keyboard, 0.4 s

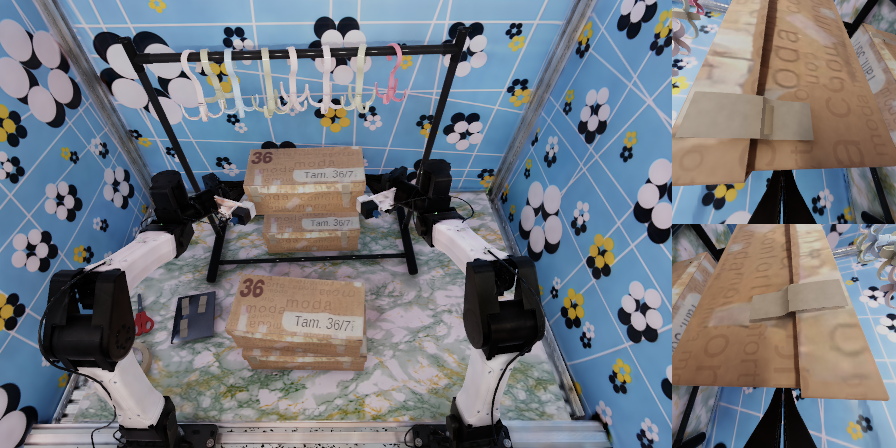R 72 598 637, -78 11 62, 0 -98 18, 0. L -224 603 624, 72 12 68, 1 98 -18, 0. Camera 879, -1 77 64, 100 1 0

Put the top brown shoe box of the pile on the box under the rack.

R> a2 f35 w35 i2 e1 L> a1 f38 w35 i1
